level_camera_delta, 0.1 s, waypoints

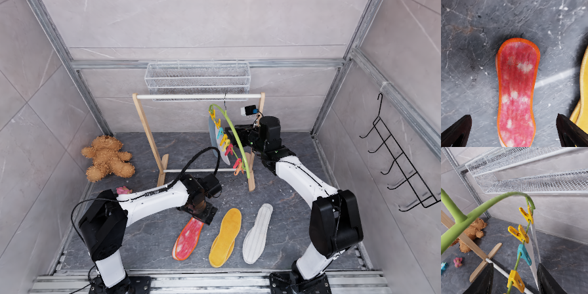R 46 587 603, -65 22 72, 75 32 58, 47. L -89 813 365, -3 99 15, 90 9 -42, 90. Camera 895, 0 75 66, 100 0 0

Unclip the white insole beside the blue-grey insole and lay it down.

R500500500499499501501 L498486499499500499501
